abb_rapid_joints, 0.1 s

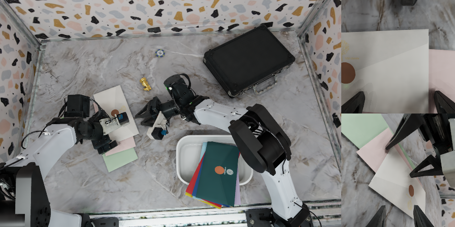R joints 37 134 86 5 -53 -99, 352 125 46, -13 90 -41, 40 43 81, 34. L joints -3 96 49 -27 22 65, 317 230 22, 22 -37 -90, -93 -35 -9, 86. Camera 51 38 828, 38 -2 -93, -5 -100 0
T_ROB_R: MoveAbsJ [36.5,134.3,86.0,4.9,-52.9,-99.4], vmax, fine, tool0;
T_ROB_R: g_MoveTo 34.1;
T_ROB_L: MoveAbsJ [-3.1,96.1,49.4,-27.1,21.6,64.5], vmax, fine, tool0;
T_ROB_L: g_MoveTo 85.5;

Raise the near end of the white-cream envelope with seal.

T_ROB_L: MoveAbsJ [-2.3,98.9,50.9,-28.1,21.8,65.9], vmax, fine, tool0;
T_ROB_L: g_MoveTo 86.2;
